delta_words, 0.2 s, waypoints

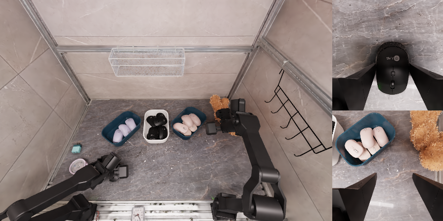R 281 608 393, -5 88 47, 99 0 11, 65. L -281 777 225, -3 92 39, 100 0 9, 58. Camera 803, 0 76 65, 100 0 0

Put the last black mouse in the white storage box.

R right 0 tipaway 0 open 1 L up 1 tipaway 0 close 12
